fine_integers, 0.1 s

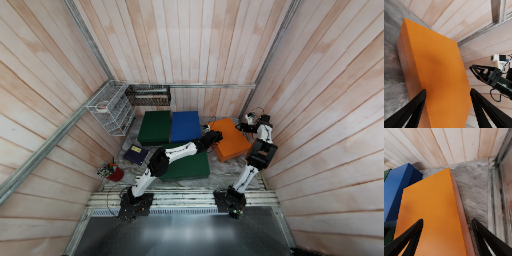R 475 -456 165, 65 40 -64, 15 -90 -41, 89. L 391 -246 172, 71 -56 -42, -7 -65 76, 77. Camera -118 -50 874, 64 -1 -77, -1 -100 0
47505,-45605,16549,-25035,89,-9914,8878,39135,-24574,17166,21100,3384,9197,7746

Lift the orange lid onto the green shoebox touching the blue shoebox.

47470,-45502,16589,-24987,91,-9918,8948,39132,-24576,17165,21100,3382,9195,7712
